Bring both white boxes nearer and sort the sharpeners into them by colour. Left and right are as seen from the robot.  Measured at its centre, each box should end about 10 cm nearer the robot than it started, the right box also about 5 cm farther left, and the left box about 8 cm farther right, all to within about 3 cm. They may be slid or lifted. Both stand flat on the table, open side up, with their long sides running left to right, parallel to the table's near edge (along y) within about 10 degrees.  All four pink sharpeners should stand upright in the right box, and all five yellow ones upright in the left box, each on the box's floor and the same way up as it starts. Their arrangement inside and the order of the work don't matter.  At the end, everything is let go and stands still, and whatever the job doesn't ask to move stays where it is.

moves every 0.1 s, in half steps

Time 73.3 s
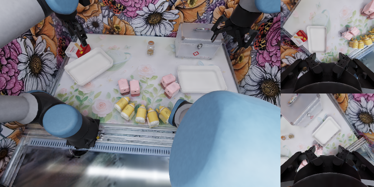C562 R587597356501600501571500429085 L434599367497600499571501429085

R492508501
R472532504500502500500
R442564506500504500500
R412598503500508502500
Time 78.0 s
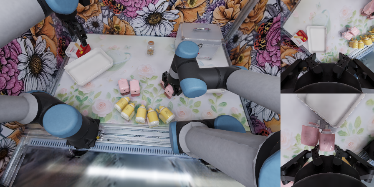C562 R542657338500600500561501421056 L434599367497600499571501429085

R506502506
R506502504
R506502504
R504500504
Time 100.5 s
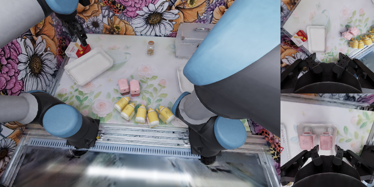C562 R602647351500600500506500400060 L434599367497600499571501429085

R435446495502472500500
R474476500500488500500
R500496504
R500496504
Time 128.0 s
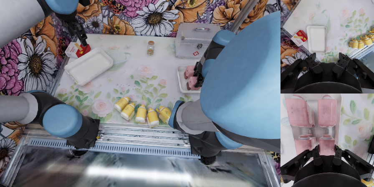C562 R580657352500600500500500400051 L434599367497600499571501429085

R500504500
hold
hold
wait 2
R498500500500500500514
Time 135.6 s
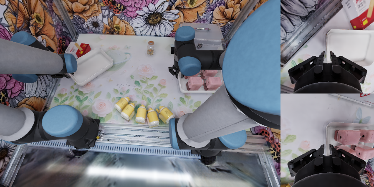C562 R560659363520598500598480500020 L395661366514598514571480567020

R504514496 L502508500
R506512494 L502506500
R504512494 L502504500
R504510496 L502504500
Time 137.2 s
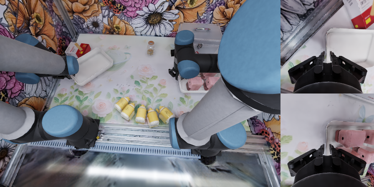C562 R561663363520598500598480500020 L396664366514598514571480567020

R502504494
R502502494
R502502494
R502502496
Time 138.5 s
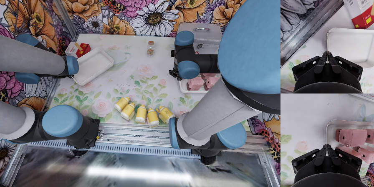C562 R562664362521598500598479500004 L396664366514598514571480567003

R495494490502500494500 L500494498500510498497
R487494481 L502494498500522498497
R482494475500502496496 L502494496502528498497
R482496475 L504494498502528500497
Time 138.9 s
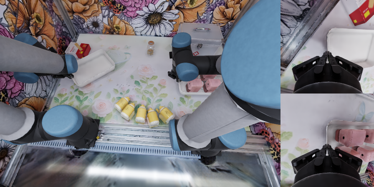C562 R560663359523597499597477499004 L396663365517598512579480558003

R482498475 L504496498502528500497
R482498475502502500496 L506496500500528500497
R482498473 L508496499500528500497
R482498473 L508496501500528500497
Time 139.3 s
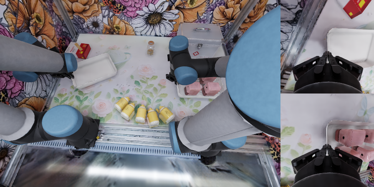C562 R556663354524597499597476497004 L397663364518598508588480543003

R482498473 L510496501502530500497
R482498475500502500496 L510496503502528498497
R482498477 L512496503500526498497
R484498479 L512496505500522500497
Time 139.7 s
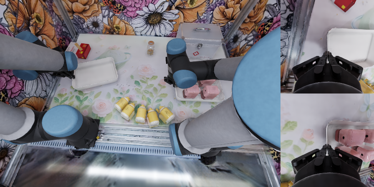C562 R554663349523597499597477496004 L399663364520598505594479527003

R487498483 L512496503500520500497
R489498485 L510496503502518500497
R489498485500502500496 L510496503500516500497
R489500485 L510496505502516500497
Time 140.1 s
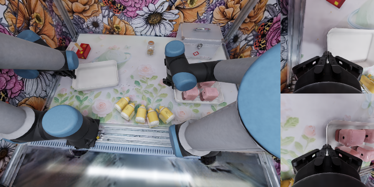C562 R552663346523597498597477495004 L401663364520598503597480516003

R489500487 L510498503500514500497
R491500489 L508498503502514500497
R491498491 L508498503500512500497
R493498492 L506496504500508500497
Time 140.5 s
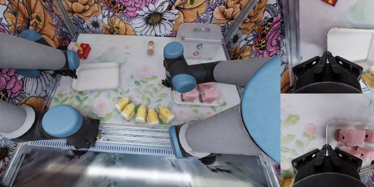C562 R550663344523597498597477495004 L402663364520598502598480508003

R493498492 L506498502500508500497
R493500492 L508498503500508500497
R493500492500500502496 L508498503502508500497
R493500492 L506498504500506500497
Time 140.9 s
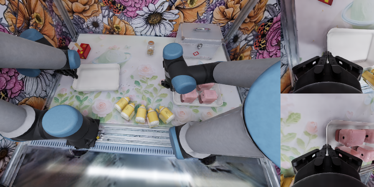C562 R549663343523597498597477495004 L403663364520598501598480504003

R496500494 L504498502500506500497
R496500494 L506498502500506500497
R496500494502500502496 L506498504502506500497
R496500494 L506498504
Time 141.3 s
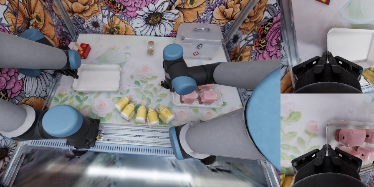C562 R549663342522598499597478494004 L404663364520598500598480500003

R496500496 L504498502500506500497
R496498496 L504500502
R496498496 L504498502500506500497
R496500496500500502496 L504498504
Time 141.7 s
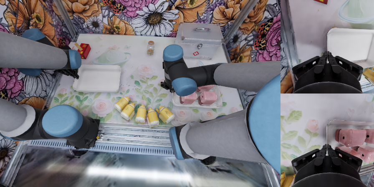C562 R548663341521598499597478494004 L404664364520598499598480498003

R496500496 L506498502500506500497
R496500496 L504498502500506500497
R496498496 L504498502500506500497
R498500496 L504498504
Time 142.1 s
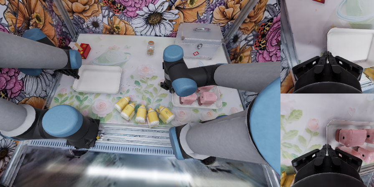C562 R548664340521598499598479494004 L405664364520598498598480495003

L502498504
L502498504
hold
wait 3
L500496502500502500540
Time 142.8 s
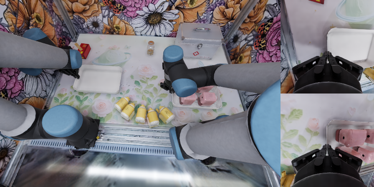C562 R547664340521598499598479494004 L405663364520598498598480494004

L498494500500502500540
L492462501500500500540
L486432501502500500540
L474406478502500504540
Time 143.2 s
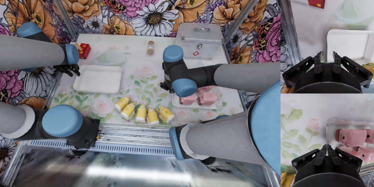C562 R547664340521598499598479494004 L404656364520598498598480494048

L464406453503500508540
L459404435501500510531
L459404435501500510518
L459404435501500510506
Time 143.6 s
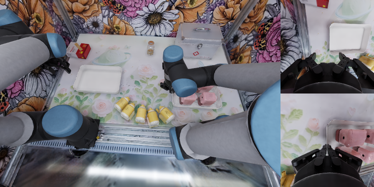C562 R547664340521598499598479494004 L398640354515599498599485493085

L459404433503500512500
L459406433503500512500
L461406433501500512500
L459406435501500510500
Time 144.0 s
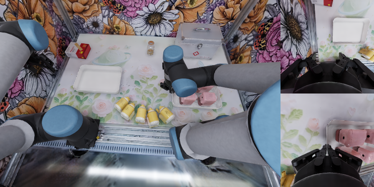C562 R547664340521598499598479494004 L390621340507600499600493493085

L459404435501500510500
L459404433503500510500
L461404433501498510500
L475440458500500506500
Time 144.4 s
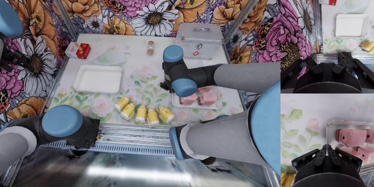C562 R547664340521598499598479494004 L383604329501600500600499493085

L489476483
hold
hold
hold
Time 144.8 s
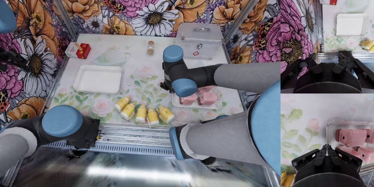C562 R547664340521598499598479494004 L382602328500600500600500493085

R498496500500502500540
R498494500500502500540
R492462501500500500540
R486434501500500500540
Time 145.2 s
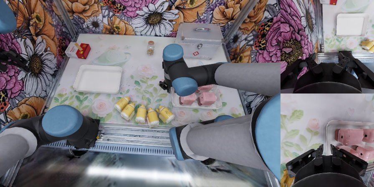C562 R547660340521598499598479494033 L382602328500600500600500493085

R486434503500500502529
R490460501500502502517
R485458463498484504505
R474438426497470508500
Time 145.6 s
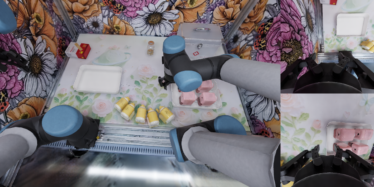C562 R544650336520598499598480499056 L382602328500600500600500493085

R479450437497474508500
R490480473498490504500
hold
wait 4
R497502490498496502500
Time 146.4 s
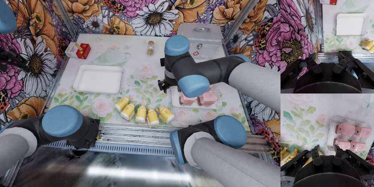C562 R542645331517599500598483507056 L382602328500600500600500493085

R492498471496482504500
R486494443495466510500
R482494419493450515500
R479498405493442517500
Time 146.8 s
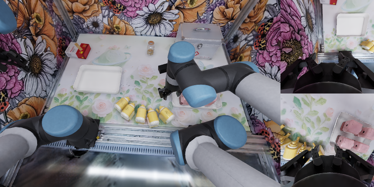C562 R540644320510599500595490530056 L382602328500600500600500493085

R479504403495438516500
R479508409497442516500
R485510427499452514500
R488508453499468508500
